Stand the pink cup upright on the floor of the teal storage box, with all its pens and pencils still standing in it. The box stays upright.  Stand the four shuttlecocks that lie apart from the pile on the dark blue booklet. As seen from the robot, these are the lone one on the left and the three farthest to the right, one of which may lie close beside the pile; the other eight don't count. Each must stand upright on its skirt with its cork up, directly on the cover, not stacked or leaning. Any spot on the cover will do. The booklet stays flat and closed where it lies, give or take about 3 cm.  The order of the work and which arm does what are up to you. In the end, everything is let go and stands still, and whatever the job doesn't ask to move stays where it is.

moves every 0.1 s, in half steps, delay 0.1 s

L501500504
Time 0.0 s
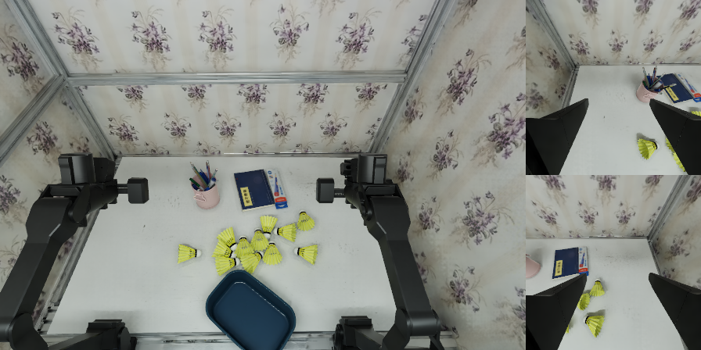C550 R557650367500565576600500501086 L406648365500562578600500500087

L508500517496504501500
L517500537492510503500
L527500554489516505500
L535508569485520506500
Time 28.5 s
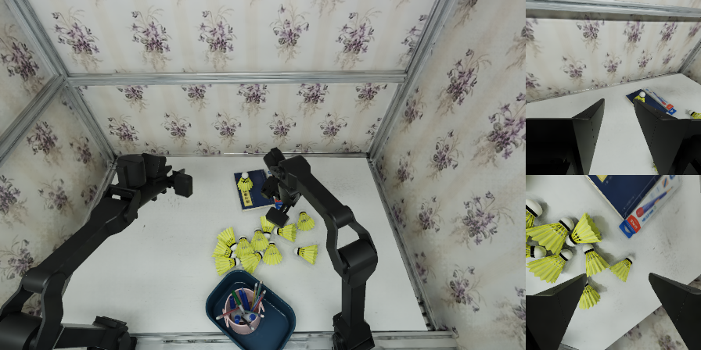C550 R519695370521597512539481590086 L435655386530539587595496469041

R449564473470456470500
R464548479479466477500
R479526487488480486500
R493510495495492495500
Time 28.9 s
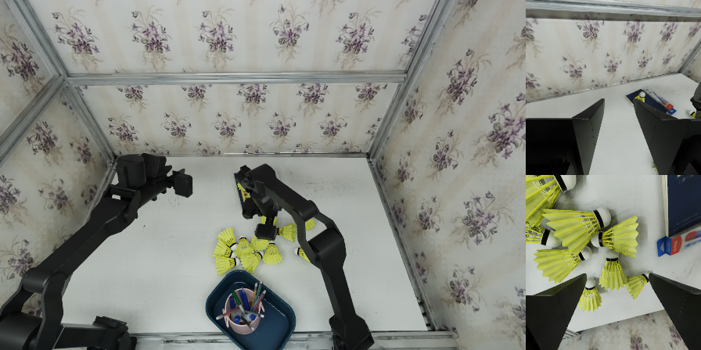C550 R513704367532595505517489598086 L435655386530539587595496469041

hold
hold
hold
hold
R502512498500500500460
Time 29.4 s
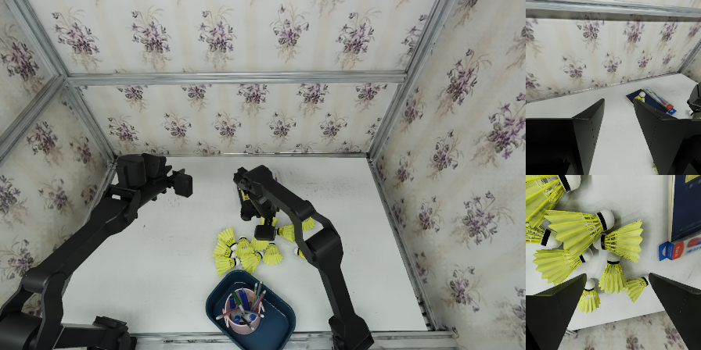C550 R512704367532595505517489598086 L435655386530539587595496469041

R504522501500500502460
R506528499500502502470
R504526501502502502492
R504526499500500500508
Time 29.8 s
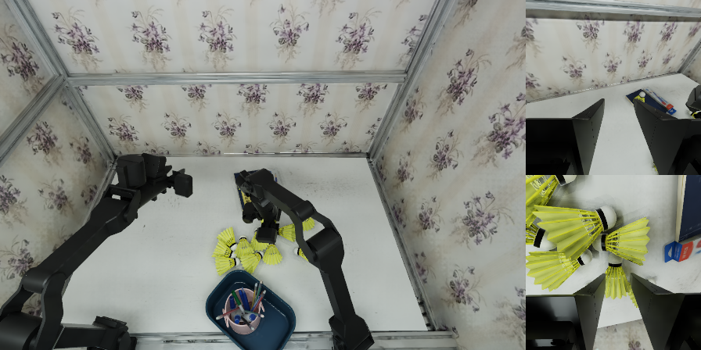C550 R514709366532595504518490598044 L435655386530539587595496469041

R504528499
R504528501500500502500
R504528501
R506528501
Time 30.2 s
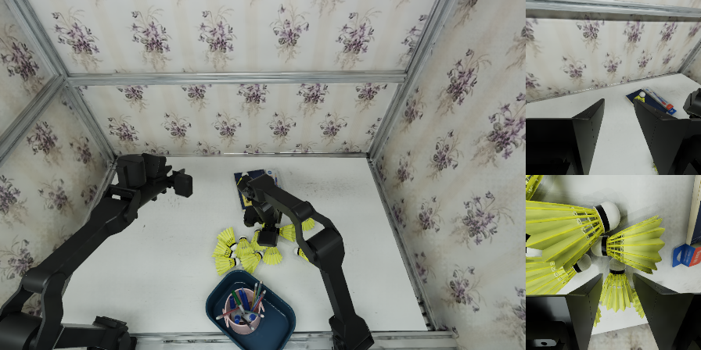C550 R514714366531595504518490598041 L435655386530539587595496469041

R504526501500502500500
R504522502
R502516502
R502510500
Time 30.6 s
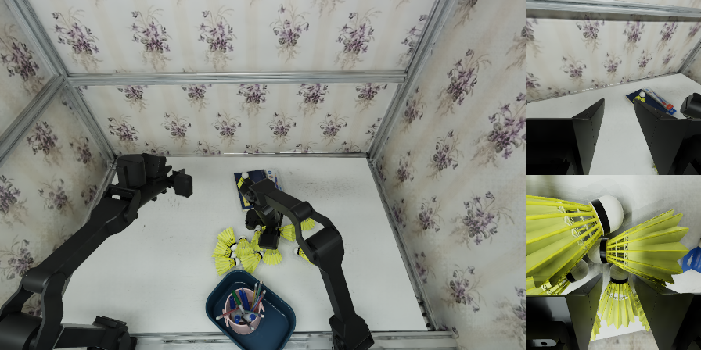C550 R515718366531595504519490598041 L435655386530539587595496469041

R502508500
R502506500500500500472
R500502500502500500472
R498500500502500500484
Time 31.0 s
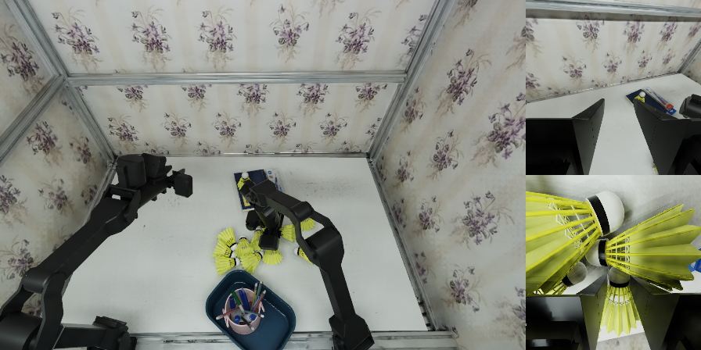C550 R516719366531595504519490598021 L435655386530539587595496469041

R498500500500500500492
R500500500500500500492
R500500500500500500492
R498484500
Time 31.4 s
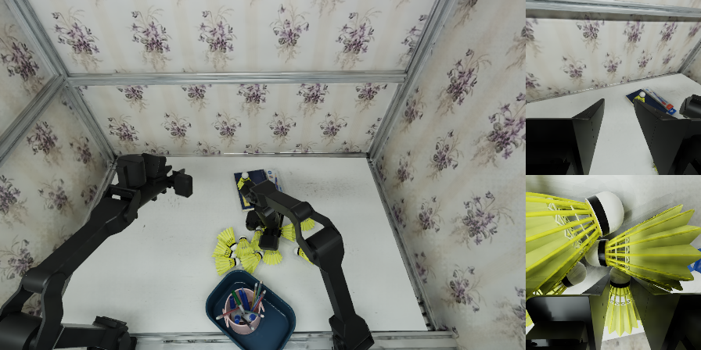C550 R516719366531595504519490598021 L435655386530539587595496469041

R496464499
R494440499503502508490
R494424499508506517490
R494412501513510526490
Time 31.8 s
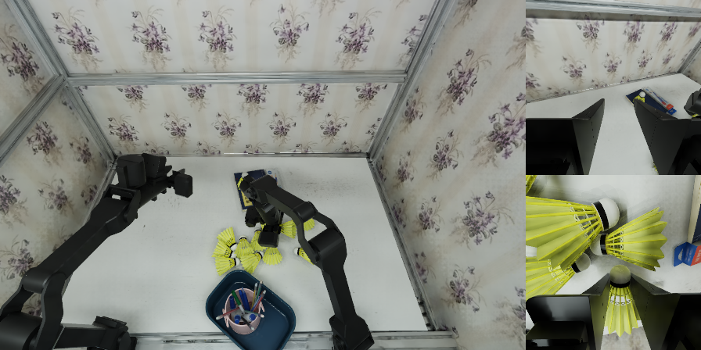C550 R514709366526596506521489597021 L435655386530539587595496469041

R494406499514514530490
R496402499514514532490
R496404499514512532490
R498410502516512532490
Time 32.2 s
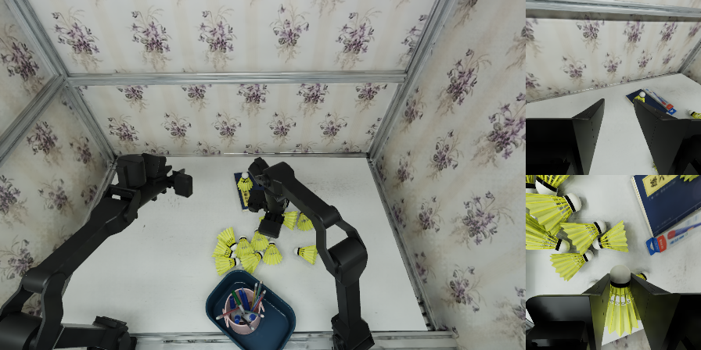C550 R514690367506599514533485593021 L435655386530539587595496469041

R496418501516510532490
R498454502510506517490
R500484500503502504490
hold
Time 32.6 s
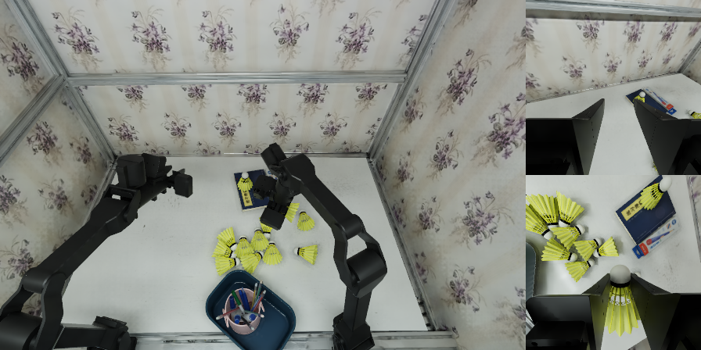C550 R513680367493597521540483590021 L435655386530539587595496469041

hold
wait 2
R497502506500502502490
R489508525503508510490
R477516549506516519490
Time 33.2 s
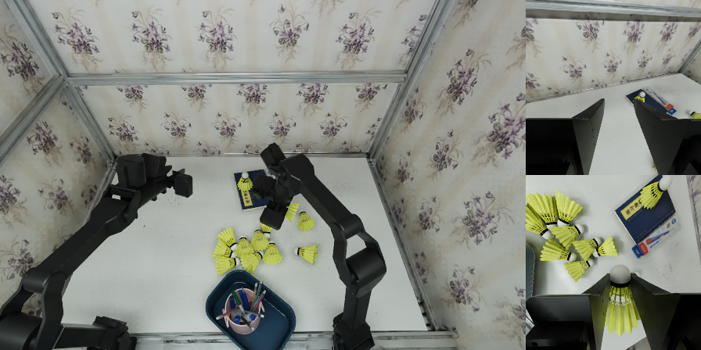C550 R512680369492597522542483589021 L435655386530539587595496469041

R470522573509524527490
R464526592510530534490
R464528606511532540490
R467528613512534544490
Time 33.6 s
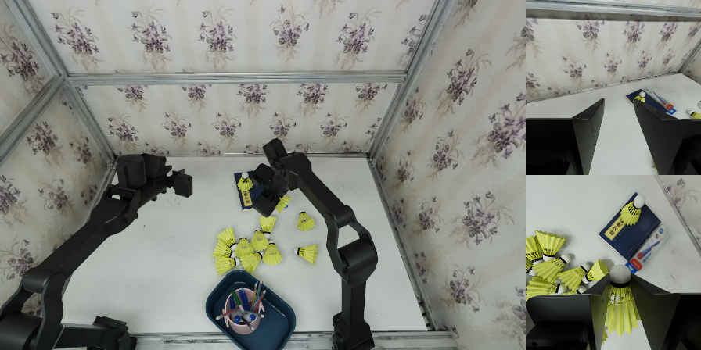C550 R506686386476592531562489578021 L435655386530539587595496469041

R473528615512534546490
R479526614512532546490
R484522607510526546490
R492520596508522543490
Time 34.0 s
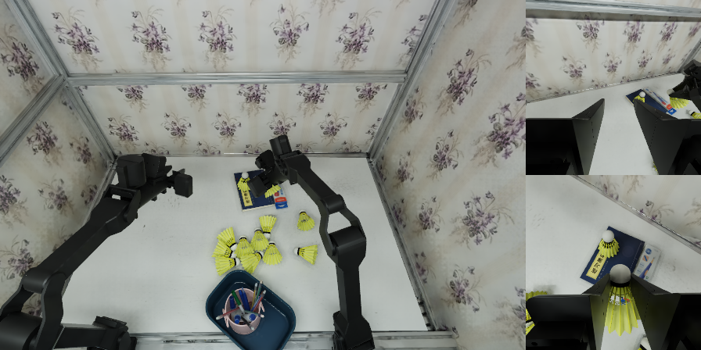C550 R501692408459579546579506561021 L435655386530539587595496469041

R498516580507518537490
R500512564506514531490
R500508546505510523490
R501504526502506514490
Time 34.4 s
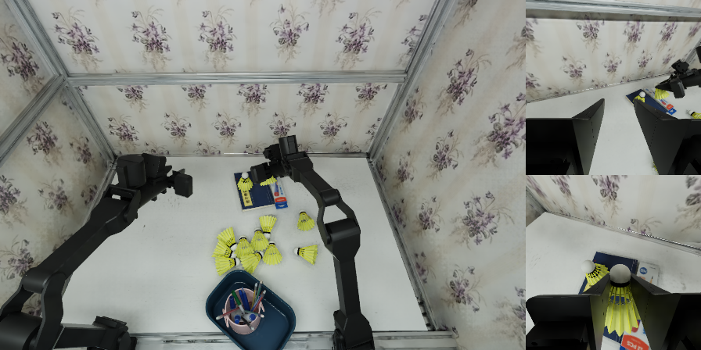C550 R501696423448566555583523551021 L435655386530539587595496469041

R501502510501502506490
hold
hold
hold
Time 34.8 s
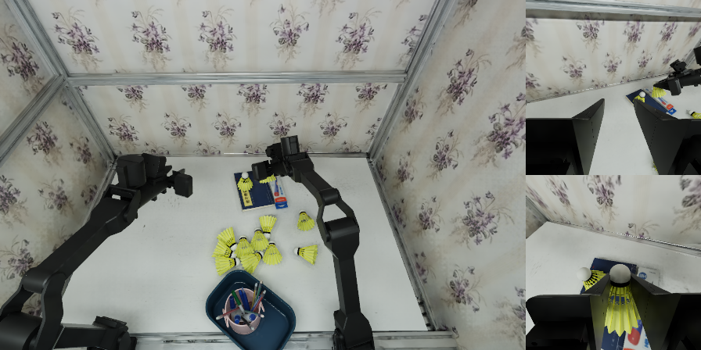C550 R502696423447564555583524551021 L435655386530539587595496469041

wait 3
R495500507514500504490
R488500515526500505490
R488500519533500508490
R486498518533500508490
